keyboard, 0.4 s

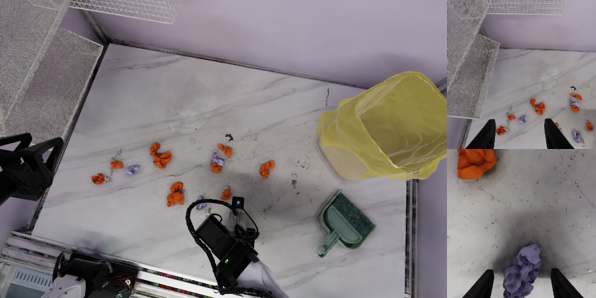R 28 749 -55, 4 98 18, 99 -2 -10, 60. L -303 381 114, 13 59 79, 99 1 -16, 46. Camera 770, 0 97 26, 100 0 0

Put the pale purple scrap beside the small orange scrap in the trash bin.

R> s1 x5
